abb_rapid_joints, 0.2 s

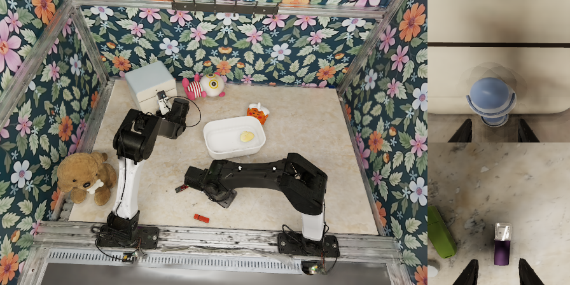R joints 70 110 74 -57 14 105, 151 -8 34, 19 -13 -97, -56 -83 0, 39. L joints -17 128 72 19 -43 -29, 537 260 37, 76 48 -44, 54 -84 0, 45. Camera -197 30 944, 54 0 -84, 4 -100 2
T_ROB_R: MoveAbsJ [70.4,109.6,74.4,-56.8,14.0,105.1], vmax, fine, tool0;
T_ROB_R: g_MoveTo 38.6;
T_ROB_L: MoveAbsJ [-16.9,128.1,71.7,19.1,-43.1,-29.0], vmax, fine, tool0;
T_ROB_L: g_MoveTo 45.1;

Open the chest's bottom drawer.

T_ROB_R: MoveAbsJ [70.1,110.7,72.2,-54.0,14.6,104.3], vmax, fine, tool0;
T_ROB_R: g_MoveTo 37.7;
T_ROB_L: MoveAbsJ [-16.2,128.8,72.7,18.6,-42.9,-28.2], vmax, fine, tool0;
T_ROB_L: g_MoveTo 45.8;
